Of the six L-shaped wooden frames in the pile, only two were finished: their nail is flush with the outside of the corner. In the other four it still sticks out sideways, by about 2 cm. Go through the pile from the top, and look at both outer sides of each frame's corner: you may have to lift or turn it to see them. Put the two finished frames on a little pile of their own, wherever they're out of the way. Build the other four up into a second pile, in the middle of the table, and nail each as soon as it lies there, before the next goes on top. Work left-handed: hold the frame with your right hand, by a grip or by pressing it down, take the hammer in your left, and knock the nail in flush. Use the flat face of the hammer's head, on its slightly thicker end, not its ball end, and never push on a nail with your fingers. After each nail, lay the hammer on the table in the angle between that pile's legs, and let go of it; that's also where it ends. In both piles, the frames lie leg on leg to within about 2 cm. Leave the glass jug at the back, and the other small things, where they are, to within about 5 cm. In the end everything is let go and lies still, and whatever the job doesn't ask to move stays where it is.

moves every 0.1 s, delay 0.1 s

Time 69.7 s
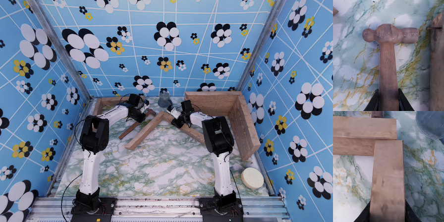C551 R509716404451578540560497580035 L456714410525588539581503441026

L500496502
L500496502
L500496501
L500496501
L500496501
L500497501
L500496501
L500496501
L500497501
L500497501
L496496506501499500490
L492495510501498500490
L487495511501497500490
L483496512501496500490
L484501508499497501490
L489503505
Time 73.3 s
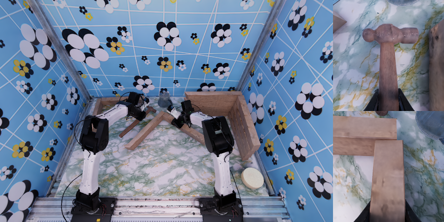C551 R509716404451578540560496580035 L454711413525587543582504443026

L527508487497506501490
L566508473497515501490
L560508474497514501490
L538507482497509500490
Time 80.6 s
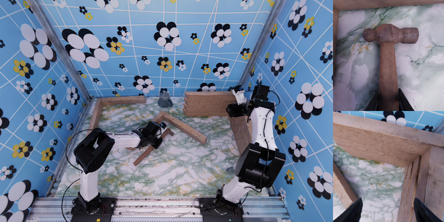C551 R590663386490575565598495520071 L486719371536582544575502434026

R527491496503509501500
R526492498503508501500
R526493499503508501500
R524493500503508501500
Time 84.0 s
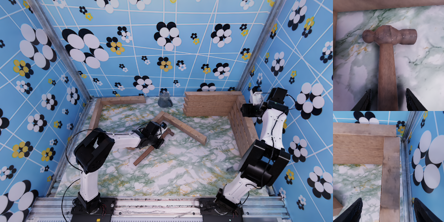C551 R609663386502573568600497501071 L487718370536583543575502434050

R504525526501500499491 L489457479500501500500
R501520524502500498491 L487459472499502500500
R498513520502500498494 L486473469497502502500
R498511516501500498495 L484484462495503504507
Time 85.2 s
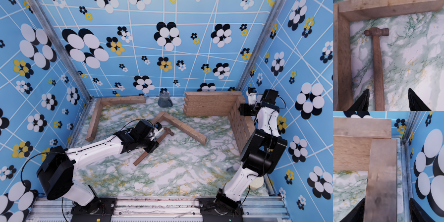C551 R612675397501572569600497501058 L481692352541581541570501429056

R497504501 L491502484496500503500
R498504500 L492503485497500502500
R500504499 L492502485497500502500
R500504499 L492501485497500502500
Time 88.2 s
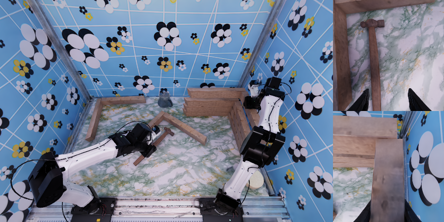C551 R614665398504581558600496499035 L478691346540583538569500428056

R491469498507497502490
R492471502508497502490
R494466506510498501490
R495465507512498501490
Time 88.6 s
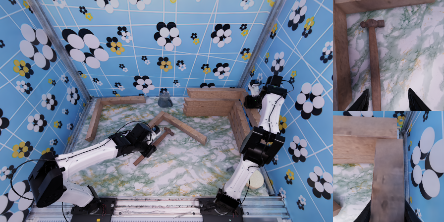C551 R613664396502584554600497500035 L478691346540583538569500428056

R495466508512497500490
R494472507510497501490
R493475506509498501490
R495478505508498500490
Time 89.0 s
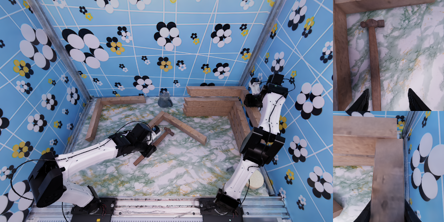C551 R612661397501582558600498501035 L478691346540583538569500428056

R497485502505499500490
R499488500503500499490
R499490499
R500491499
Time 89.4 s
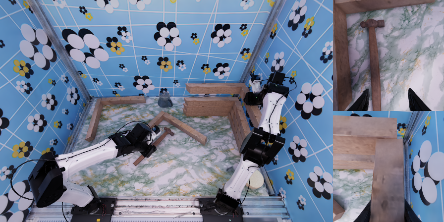C551 R611658398500579561600499502035 L478691346540583538569500428056

R501495499
hold
R501502500
R501503500
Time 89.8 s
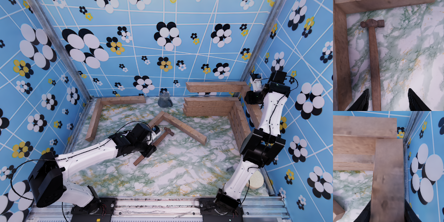C551 R611655398501578563600498502035 L478691346540583538569500428056

R501503500
R495504498500499500490
R489504497500497500490
R475506493500494500490
R462508491499490500490
R464509494499490501490
R461510496499488500490
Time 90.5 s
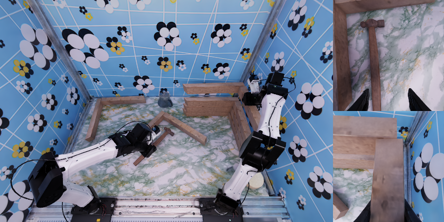C551 R605655395498578563600497506035 L478691346540583538569500428056

R461512496500487500490
R457516493499486500490
R451516494499485500490
R449514497499484500490
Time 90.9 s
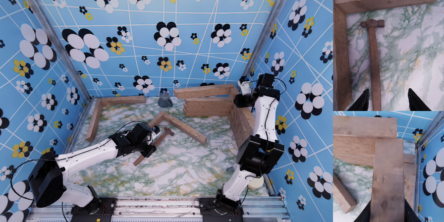C551 R593655393492577563599497516035 L478691346540583538569500428056

R450513498500484500490
R466513500499488500490
R467515499499489500490
R465517500498488500490
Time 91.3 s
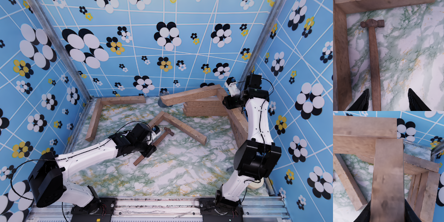C551 R578655393483576563595497530035 L478691346540583538569500428056

R458518499498487500490
R450518500498485500490
R449518500498485500490
R452517501498485500490
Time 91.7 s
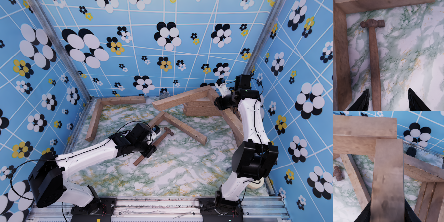C551 R565656393476576560591496541035 L478691346540583538569500428056

R468516501498490500490
R469517502498490500490
R466519504498489499490
R458522506497487499490
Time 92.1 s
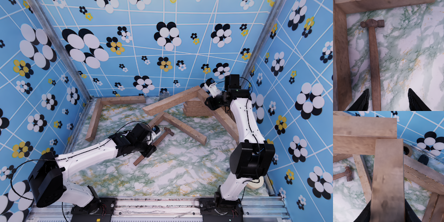C551 R554656394470575559586496550035 L478691346540583538569500428056

R452527508497486499490
R453532512496486499490
R458536515496488499490
R461540517496489499490
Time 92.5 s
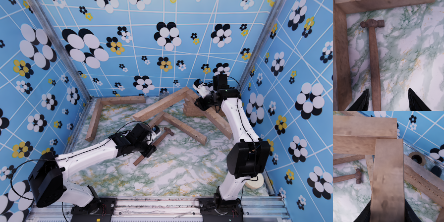C551 R539658394462575555579495561035 L478691346540583538569500428056

R461540518497489498490
R461539518499489499490
R461542518499488499490
R462544518499489499490
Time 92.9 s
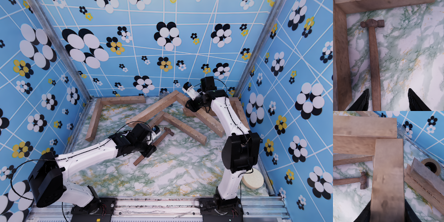C551 R527665398457576550573496569035 L478691346540583538569500428056

R462546517498489499490
R464550515498489499490
R468552513498490499490
R472549512499491499490
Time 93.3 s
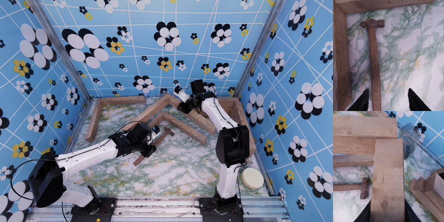C551 R517675402453576546566495575035 L478691346540583538569500428056

R481540508499493499490
R486542504498495499490
R490544500497495499490
R491548499495496499490
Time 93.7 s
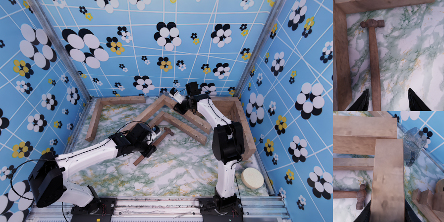C551 R512680405451574547563493577035 L478691346540583538569500428056

R491550497494496498490
R491548496494496498490
R493544495494496498490
R494541495495496498490
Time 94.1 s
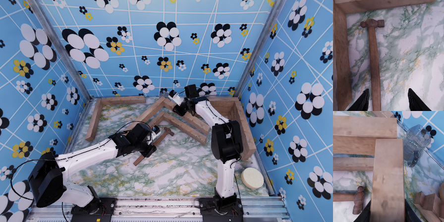C551 R511684406451574546562493578035 L478691346540583538569500428056

R495541495495497499490
R496542494494497499490
R496544493494497498490
R496541494494497498490
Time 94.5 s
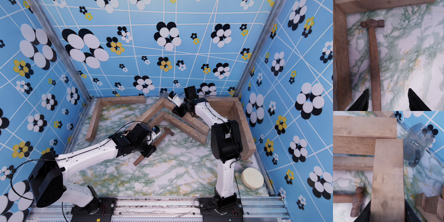C551 R510687406451573547562492578035 L478691346540583538569500428056

R496538494494497498490
R496536493494497498490
R496535493494497498490
R496534492494497498490
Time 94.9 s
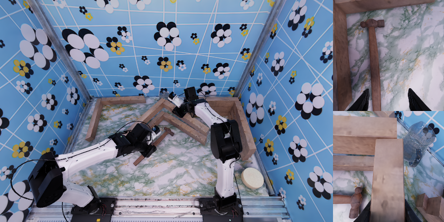C551 R510688406451573547562492578035 L478691346540583538569500428056

R496535492493497498490
R497532492493497498490
R498522493495498499490
R500508496
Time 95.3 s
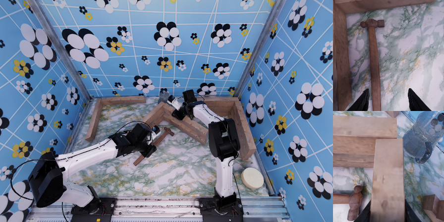C551 R510696405451576542561495579035 L478691346540583538569500428056

R499497499
R499493501
R499493501
R500494501
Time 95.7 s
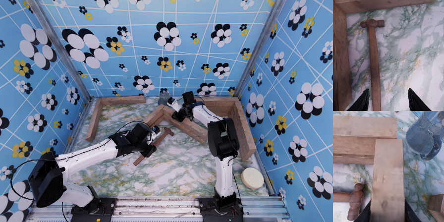C551 R509698404451577540560496580035 L478691346540583538569500428056

R500494501
R500494501
R501497501 L501503504
R502499501 L501506510500499500500
R502503501 L502514520500498499500
R502507500 L503519529501497499500
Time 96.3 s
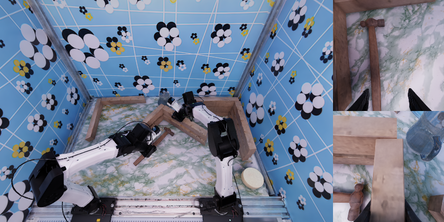C551 R509698404450577541560496580035 L478692346539584538570500428056

R503509499500499500490 L505514527502498498500
R503511498 L507510525503499498500
R503511498 L508504523504500497500
R503512498 L508503523503500497500
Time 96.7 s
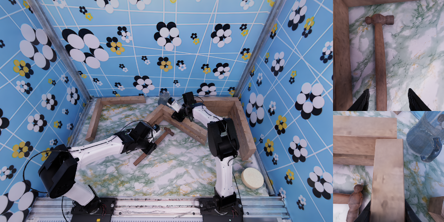C551 R509699404449576541559495581035 L477699353536585538572500431056

R504513498 L508501522503500497500
R504513499 L509498520504500496500
R504512499 L508496517504500496500
R504513499 L508496516504500497500
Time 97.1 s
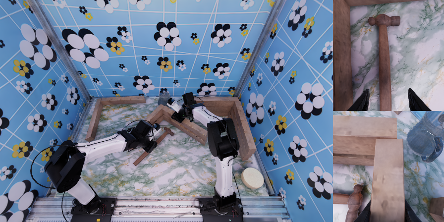C551 R509699404449575541559495581035 L477702357536585539573500432056

R504515498 L507497515503500498500
R504516498 L507498516503500498500
R504515498 L506497516503500497500
R504514499 L506495514503500497500
